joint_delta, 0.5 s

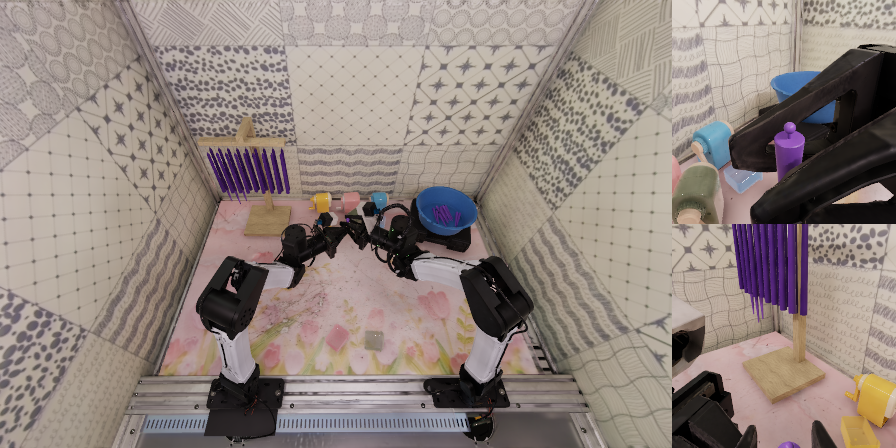R joints 30 106 61 45 -28 -1, 423 26 232, 54 84 -2, 84 -54 -1, 27. L joints -23 107 50 54 34 1, 418 27 193, 54 -84 -2, -84 -54 1, 4. Camera -119 61 881, 63 0 -77, 0 -100 0

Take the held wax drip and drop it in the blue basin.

R500501500503506500473 L500500500500501500519
